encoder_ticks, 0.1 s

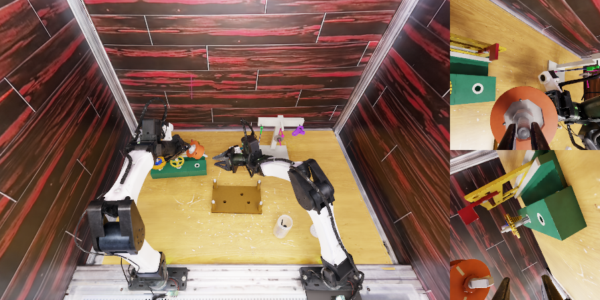R joints 32 133 91 15 -45 92, 443 106 112, 17 93 -32, -41 -23 -88, 30. L joints 0 92 79 -35 32 -29, 426 222 230, 57 -52 -64, 7 -74 66, 12. Camera -124 62 885, 63 0 -77, 0 -100 -1
2409,3564,3081,2220,1534,3089,30,2053,3096,2943,1650,2408,1716,12

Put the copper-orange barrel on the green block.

2411,3581,3080,2200,1538,3088,30,1993,3150,3025,1566,2251,1780,0
